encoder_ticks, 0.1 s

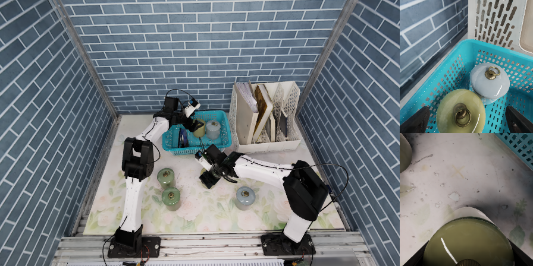R joints 47 101 68 -33 1 -1, 277 -5 73, 28 29 -91, 74 -68 1, 82. L joints -14 137 118 -22 39 27, 575 49 139, 42 -75 -52, -87 -50 2, 89. Camera -125 29 883, 63 1 -78, -1 -100 -2
2583,3196,2825,1676,2062,2042,82,1888,3601,3394,1800,2488,2350,89

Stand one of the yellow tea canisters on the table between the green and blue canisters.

2582,3200,2826,1668,2059,2043,66,1890,3600,3393,1799,2487,2350,90
